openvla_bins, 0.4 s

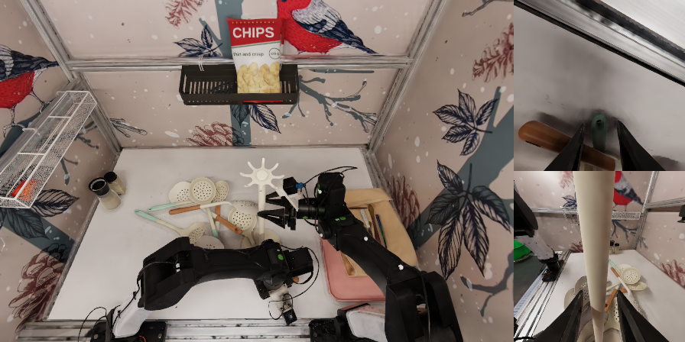R 17 97 715, -99 -2 16, 12 -76 63, 45. L 48 357 815, 3 59 81, -91 34 -22, 40. Camera 874, 0 -64 -77

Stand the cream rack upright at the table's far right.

128 128 128 128 128 128 119 128 128 129 128 128 128 105
